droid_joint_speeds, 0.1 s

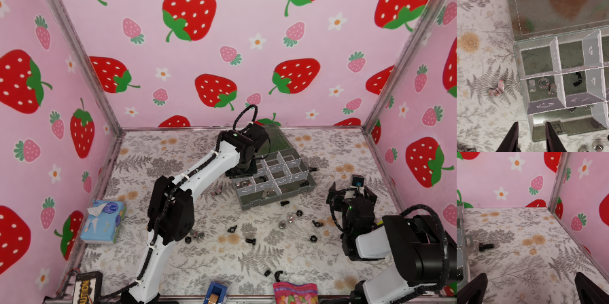R joints 1 91 12 66 17 -3, 359 -353 115, 93 -29 -22, -27 -96 12, 96. L joints -39 130 123 -69 -13 -43, 411 21 138, 33 2 -94, 10 -99 2, 30. Camera -124 46 900, 64 1 -77, 0 -100 -2

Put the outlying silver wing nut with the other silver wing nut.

[0.00, 0.00, 0.00, 0.00, 0.00, 0.00, 0.00, 0.35, -0.10, -0.34, 0.13, 0.39, 1.51, 0.61]
